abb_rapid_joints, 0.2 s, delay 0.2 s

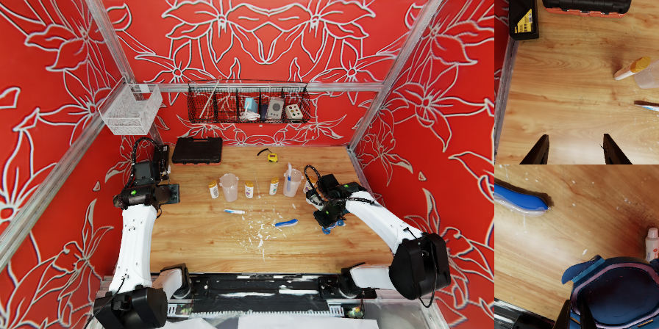R joints 16 78 56 -66 0 -15, 214 -241 101, 4 2 -100, 51 -86 0, 10. L joints 11 63 66 -60 3 5, 272 350 229, 56 6 -83, 9 -100 0, 49. Camera -128 62 873, 65 0 -76, 0 -100 0
T_ROB_R: MoveAbsJ [16.3,77.8,55.6,-66.0,-0.2,-14.9], vmax, fine, tool0;
T_ROB_R: g_MoveTo 10.5;
T_ROB_L: MoveAbsJ [10.8,63.0,66.0,-59.8,3.4,5.4], vmax, fine, tool0;
T_ROB_L: g_MoveTo 49.1;

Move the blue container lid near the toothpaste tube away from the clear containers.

T_ROB_R: MoveAbsJ [-18.8,71.2,43.3,-60.7,0.5,-35.6], vmax, fine, tool0;
T_ROB_R: g_MoveTo 4.4;
T_ROB_L: g_MoveTo 49.6;
